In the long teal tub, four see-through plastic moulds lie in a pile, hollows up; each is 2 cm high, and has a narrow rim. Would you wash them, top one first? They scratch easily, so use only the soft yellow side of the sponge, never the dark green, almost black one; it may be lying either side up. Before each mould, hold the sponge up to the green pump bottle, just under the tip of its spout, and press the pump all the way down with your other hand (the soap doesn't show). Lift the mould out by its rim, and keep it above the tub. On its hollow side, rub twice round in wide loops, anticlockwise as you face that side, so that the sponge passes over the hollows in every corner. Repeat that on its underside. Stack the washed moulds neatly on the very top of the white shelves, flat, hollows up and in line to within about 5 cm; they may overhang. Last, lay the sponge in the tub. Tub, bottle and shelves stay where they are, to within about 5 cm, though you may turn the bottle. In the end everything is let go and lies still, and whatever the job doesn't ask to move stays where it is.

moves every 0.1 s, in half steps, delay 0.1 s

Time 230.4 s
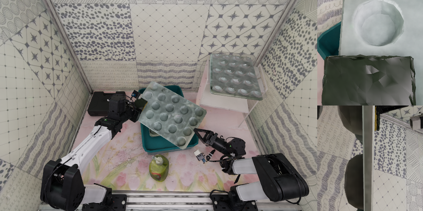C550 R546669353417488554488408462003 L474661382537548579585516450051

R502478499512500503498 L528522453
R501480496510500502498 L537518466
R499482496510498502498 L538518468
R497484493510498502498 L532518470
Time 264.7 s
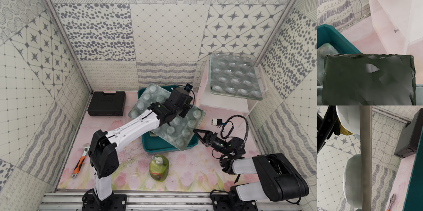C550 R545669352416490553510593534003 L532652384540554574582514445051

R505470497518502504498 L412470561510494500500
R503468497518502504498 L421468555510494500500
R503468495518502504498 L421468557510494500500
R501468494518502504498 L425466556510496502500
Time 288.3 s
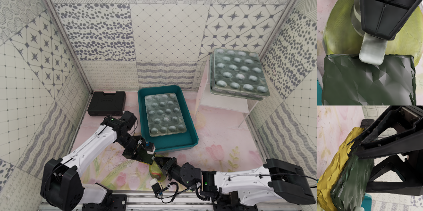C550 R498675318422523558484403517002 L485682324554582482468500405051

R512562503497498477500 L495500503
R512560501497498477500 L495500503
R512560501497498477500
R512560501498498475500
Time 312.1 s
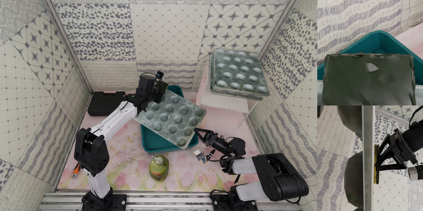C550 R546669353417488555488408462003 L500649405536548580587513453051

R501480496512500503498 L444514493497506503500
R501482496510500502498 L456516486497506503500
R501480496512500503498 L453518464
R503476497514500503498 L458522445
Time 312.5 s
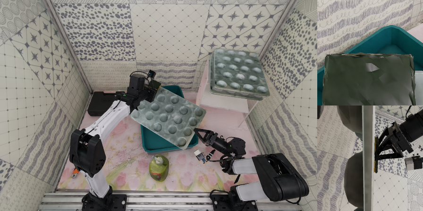C550 R546669353417489555488408462003 L492650406536548580587513453051

R503476497514500503498 L455530430
R501476496514502503498 L455530428
R501474496514500503498 L456528432
R502476499514502503498 L458528433
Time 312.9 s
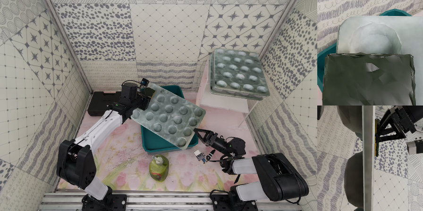C550 R546669353417489554488408463003 L484655396535549580587513453051

R502476499514502503498 L456530432
R501476496514502503498 L457530430
R503474497514502503498 L458530433
R502474499514502503498 L482528428
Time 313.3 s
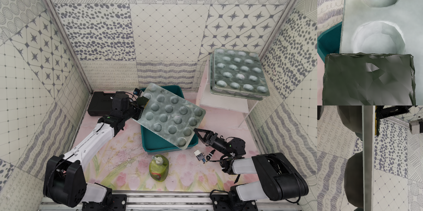C550 R546669353417489554488408462003 L475661385535549580587513453051

R503476497514502503498 L505528427502506500500
R503476497514502503498 L516520442500506502500
R501476496514500503498 L531512456
R501478496512500503498 L540508470
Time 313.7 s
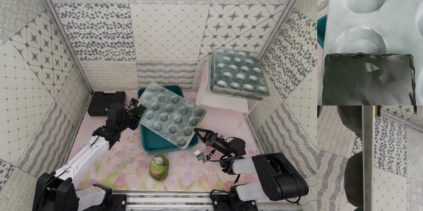C550 R546668353417488555488408462003 L474665375536548580587514452051

R499482494510498500498 L542510471
R497482493510498500498 L535510473
R498482491510496500498 L526508477
R498482491510496500498 L521506480
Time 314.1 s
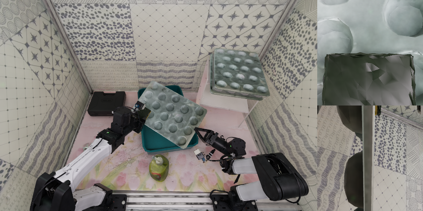C550 R547668354418487556488409461003 L480666371536549579586515451051

R498482491510496500498 L518504484
R497482493510496500498 L520502484
R497482493510498500498 L521502482
R497484493510498500498 L523504483
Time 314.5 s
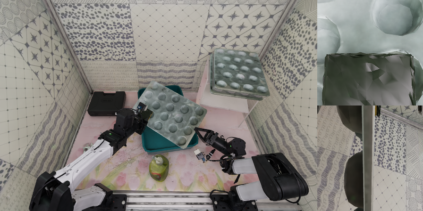C550 R547668354418487556488409461003 L482666370535549580586516452051

R497484493510498500498 L518504484
R499486496508498500498 L513506487
R499486496508498500498 L509506488
R499486496508498500498 L509506490
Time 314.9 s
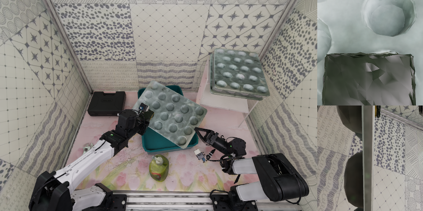C550 R547668354418487556488409461003 L483666369535548580587516453051

R497488495508498502498 L509506490
R497490495508498502498 L507508489
R499490496508498502498 L506508491
R499490496508498502498 L504508493
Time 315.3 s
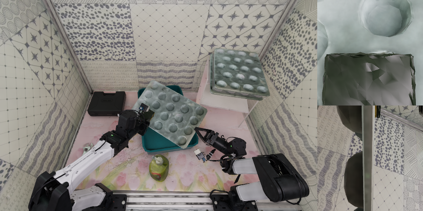C550 R547667354418487556488409460003 L484665368536548580587515453051

R499488496508500502498 L501506496
R499486496508500502498 L499504498
R501484496508500502498
R501484496508500502498
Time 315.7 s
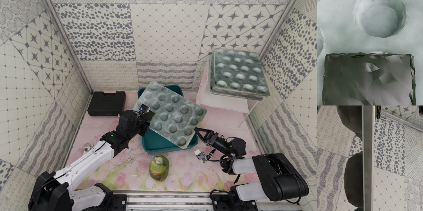C550 R547668353417487555488409461003 L484666368536549580586515452051

R501484496510500502498
R500484498508500502498
R501484496510500502498
R501484496510500502498
R500484498510500502498
R500484498510502502498
R501482496510502502498
R501480496512502501498 L501496502
R501480496512502501498 L501496502
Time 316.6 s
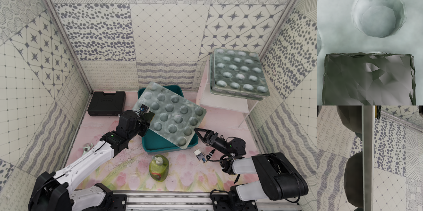C550 R546668353417488555488408461003 L484667367536550579586515451051

R501482496512502501498 L501496502
R501482496512502501498 L501496502
R501482496512500501498 L501496502
R501482496510500500498 L501496502
R501482496510500500498 L500496502
R503482497510500500498 L527498488
R503484497510500502498 L553502474
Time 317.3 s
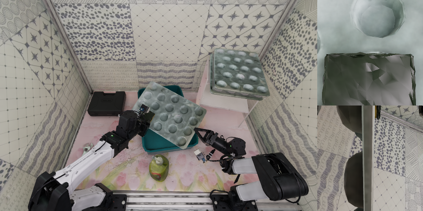C550 R546668353417487555488409461003 L485667367536549579586515452051

R503484497508500502498 L575506462502502500500
R501484496508500502498 L551510475
R501486496508500502498 L540512481501492502500
R500488498506500501498 L545514476500488502500
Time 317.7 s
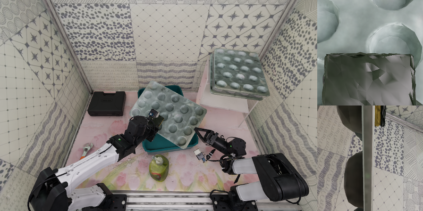C550 R546667353418487555488409460003 L496667361541548577583514447051

R500490498506500501498 L562518463500490502500
R500488498506500501498 L548516472500492502500
R500488498506500501498 L543516475500490502500
R500488498506500501498 L546516472500488502500
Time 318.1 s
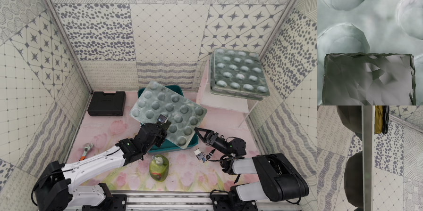C550 R546667353418487555488409460003 L505668355541548578584515447051

R500488498506500501498 L563516459500492502500
R500488498506500501498 L548516470498492501500
R502488499505500503498 L546516472498490501500
R500488498505500503498 L549516468500490502500
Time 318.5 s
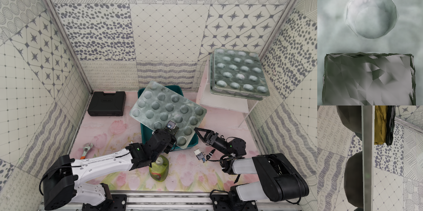C550 R546667353418487555488409460003 L515670348540548578584515448051

R500488498506500501498 L563518457500492502500
R500488498506500501498 L544518469499494504500
R500488498506500501498 L541510493499492504500
R500488498506500501498 L543500510499492504500
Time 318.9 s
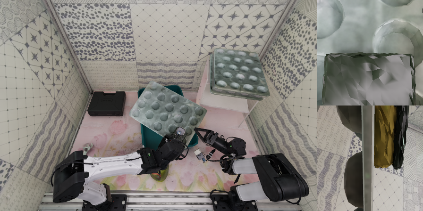C550 R546667353417487555488409460003 L524671342540548578584515448051

R502488499506500501498 L536486539500492502500
R497490493506498501498 L520478562
R496490493506496501498 L499478574
R496492491506496501498 L505474585501496506500
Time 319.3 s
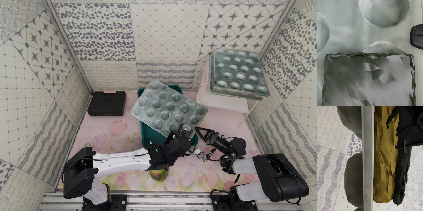C550 R547667354419486556488409460003 L530668347540547578585513449051

R496492491506496499498 L519474585500496508500
R496494491506496499498 L525482568502498509500
R496494491506496499498 L532484563500500508500
R496494491506498499498 L534484564500498508500
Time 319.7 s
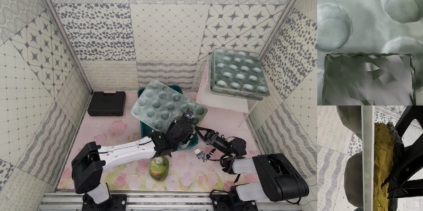C550 R547667354418486556488409460003 L534662358540547579585512449051

R497492493508498500498 L536482564500498508500
R499492494508498500498 L547490554500496508500
R501492496508500500498 L557494544500496508500
R503492497508502500497 L565496538500496508500
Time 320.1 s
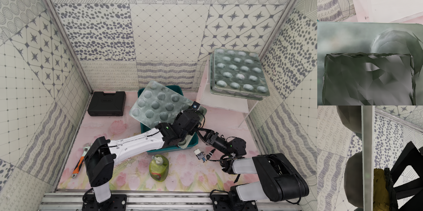C550 R546667353417486555489409460003 L542657366540547579585513449051

R502492499508502500498 L537498546500496508500
R502492499508502500497 L506500553498496510500
R502492499508502500498 L466502556498496510500
R502490499508504500497 L438500563501496506500
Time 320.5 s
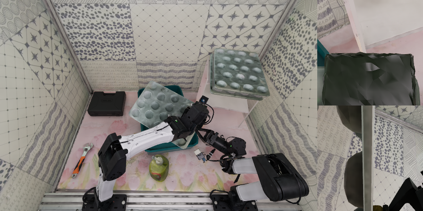C550 R546667353417487554489409461004 L549655371540548578585513448051

R504488499510504500497 L415500564501496506500
R504482501512504501497 L426498550503494507500
R505476503514504501497 L423492550504494507500
R505476503514504501497 L423492548504496507500
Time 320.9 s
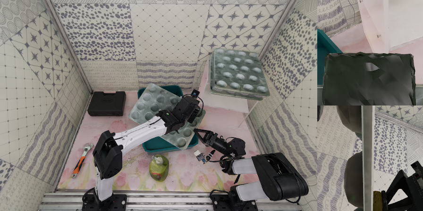C550 R546669353416488554489408463004 L541654379540549577585512448051

R505476503514504501497 L412492549503496505500
R506476501514504501497 L423490546503494505500
R506476501514504501497 L423492548503494505500
R504476501512504503498 L425492546504498507500
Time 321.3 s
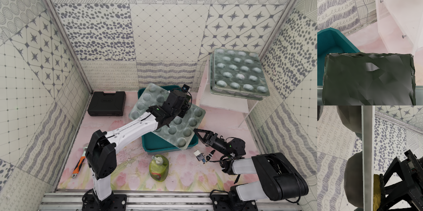C550 R546669353417488554488408462004 L531653386540549578585512449051

R504476501512502503497 L414490550503498507500
R502476499512502503498 L423490546505496505500
R502476499512502503498 L425490546503496505500
R501476496512500503498 L428488543503498505500
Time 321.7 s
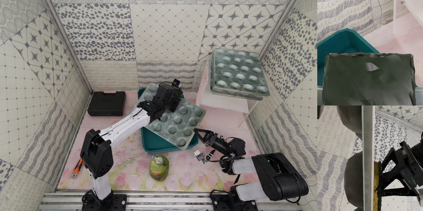C550 R546669353417488555488408462003 L520652393539549578585512449051

R502476499512500503498 L418486553503498505500
R501476496512500503498 L428486545503496505500
R499476496514498503498 L428482545504496507500
R499474494514498503498 L428478545504498507500
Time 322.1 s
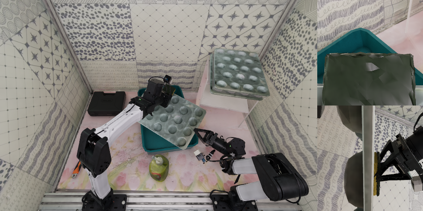C550 R546669353417489555488408463003 L511651399540549577585512449051

R499476494514498501498 L418474553505498505500
R499478494514498501498 L430480545503496505500
R499480494512498503498 L430496525503498505500
R499484494510500502498 L431510504
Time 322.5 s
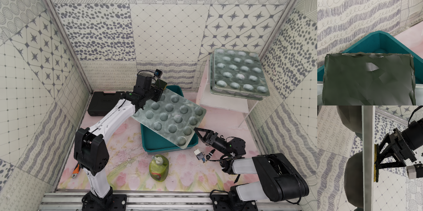C550 R546668354417488555488409461003 L500648405539548578586512450051

R499484494510500502498 L441514498
R501482494512500503498 L438516477503496505500
R503480497514502503498 L444520460503496505500
R503480497514502503498 L442528443503496505500
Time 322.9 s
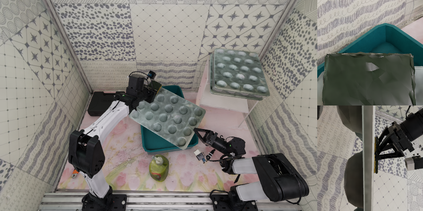C550 R546669353417489554488408462003 L492651403539549577585512449051

R503476497514502503498 L440528441503496505500
R505476497516502504498 L442524443505498503500
R503476495516502502498 L443524444506498501500
R503474495516502502498 L443524444506498501500
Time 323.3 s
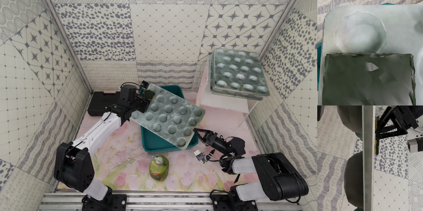C550 R546669353416489554488408463003 L484657392538551577585512449051

R503474495516502502498 L444524442508498502500
R503474495516502502498 L446524442507498504500
R503474495514502503498 L470524437505498503500
R503474495514502503498 L491524434
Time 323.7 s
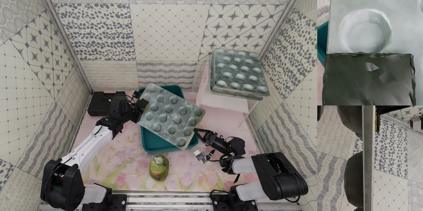C550 R546669353416489554488408462003 L475662381538550578586513450051

R501476494514502503498 L501516453
R501478494512500503498 L528512461
R501480494512500503498 L549508468
R499482494510498500498 L566510462
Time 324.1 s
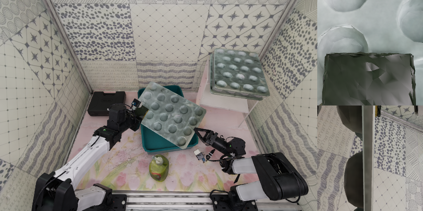C550 R546668354418487555488409461003 L478665373539549578585514448051

R498482491510498500498 L541508473502492500500
R496482491510496500498 L537506476502488500500
R498486491508496502498 L542512471502488500500
R497490493506496501498 L558516462500490502500
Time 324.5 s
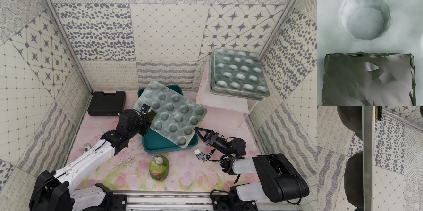C550 R547667354418486556488409460003 L488665367540548578584514447051

R497490493506496501498 L539516472500490502500
R497490495506498501498 L511492470500488502500
R497492495506498501498 L495472460500486502500
R499492498 L491454444501488502500
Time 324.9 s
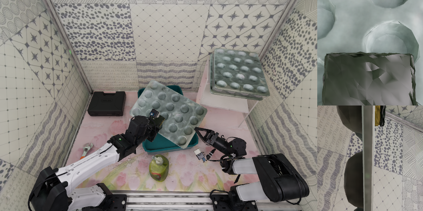C550 R547667353418486555488410459003 L497666360541549577583514446051

R500492498 L486444431502490500500
L475438432504488499500
L469440431505486497500
R500504502 L472454454505486497500
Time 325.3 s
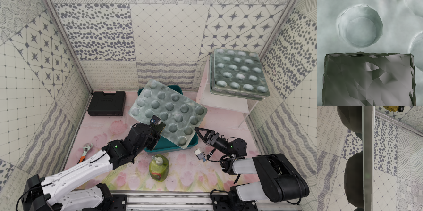C550 R546665352417484554489411456004 L497661347542551575582515445051

R500506502 L468462453504484499500
R501504502 L465464449504484499500
R501504502 L466460436507486497500
L464456452507486496500
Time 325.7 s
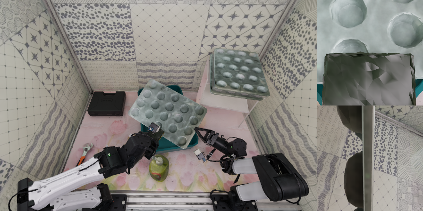C550 R546665353417484553489411456004 L495659336541552575581516444051

L463460467507482496500
L465468475505482495500
L471470475505484495500
L472470481507484496500
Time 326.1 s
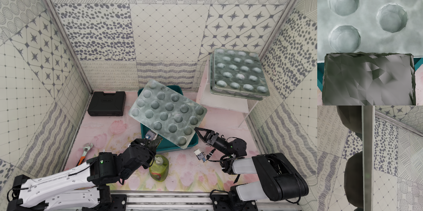C550 R546666353417484554489411457004 L493657327541552575582516444051

L474466488508484494500
L475468494508484494500
L476468496508486494500
L478468497508488494500
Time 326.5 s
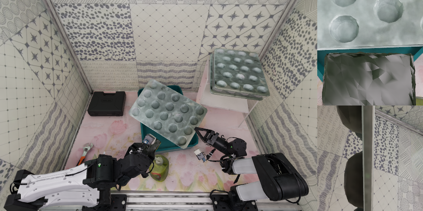C550 R546666353417484554489410457004 L491656323540552576582517446051

L481466495508488494500
L481466495508488494500
R500500500480496514497 L483468502508488494500
R500500500459492527498 L484472508508488494500
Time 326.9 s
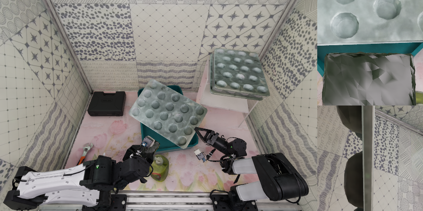C550 R546666353417484554489410457004 L490655320540552576582516446051

R500498500425484548498 L485474511508488494500
R500496500400478565498 L489474512508490494500
R500496500381474577498 L489472510508490494500
R500496500371472585498 L491472510508492494500
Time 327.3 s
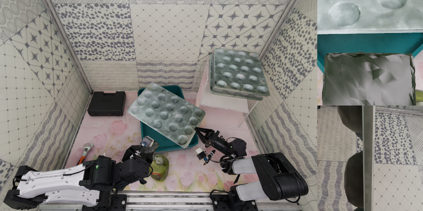C550 R546666353418485555511401489003 L490655320538552577583516447051

R498496500366472588498 L492476508508494494500
R498496500364470589498 L495484505505496497500
R500496500364470589498 L497492503
R500496500364470589497 L502496500
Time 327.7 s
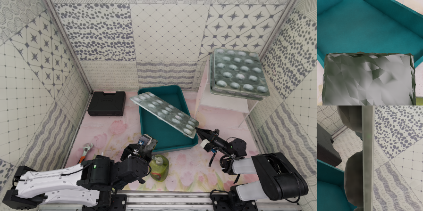C550 R546666353417485554545425548004 L488652321537548579585516450051

R498496500363470591497
R498494500363470591497
R500494500361470591497
R500494500364470589497
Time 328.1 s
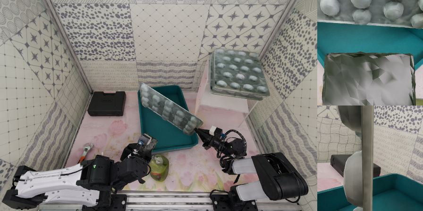C550 R546666352417485554555493583004 L488651322537548580586516451051

R500494500364470589497
R500494500364470589497
R500494500381474579497
R500494500398478568498
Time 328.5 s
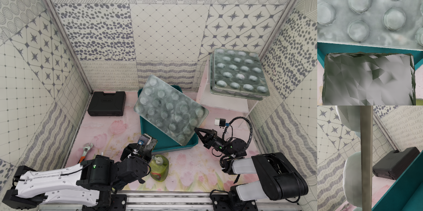C550 R546666352417485554533564569003 L488651322537548580586516451051

R500494500432484546498
R500494500459490527498
R500494500478494513497
R500496500490496508497
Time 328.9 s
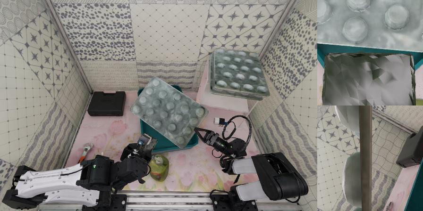C550 R546666352417484553512589544004 L488651322537548580586516451051

R500496500495498505497
R500494500
R500494500
R500496500
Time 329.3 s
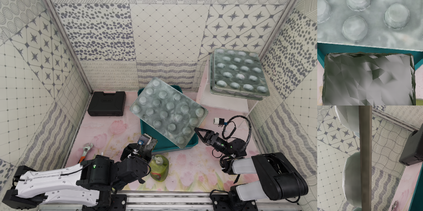C550 R546666352417484553509591541004 L488651322537548580586516451051

R500496500
R498496500
R498494500
R498496500
R500496500
R500496500
R500496500
R500496500
R500496500
R498496500
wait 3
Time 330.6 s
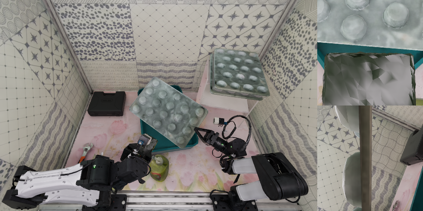C550 R546665352417484553509591541003 L488651321537548579585516450051

hold
L499494531
L500486560
L502484568
L514480569502510500500
L522474571502516500500
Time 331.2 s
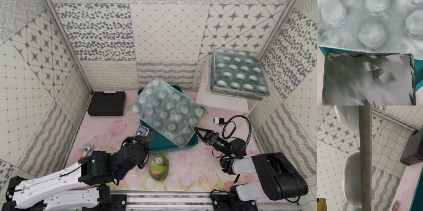C550 R546665352417484553509591541003 L486651330533549581588515455051

L522472579502514500500
L524470580504516499500
L526468580504518499500
L522468579505518497500
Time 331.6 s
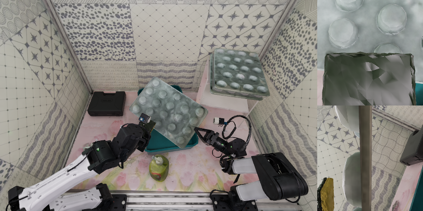C550 R546665352417484553509591541004 L486649343532552579587516454051

L522462581507516496500
L520464583507516496500
L518468582507514497500
L515470586507512497500
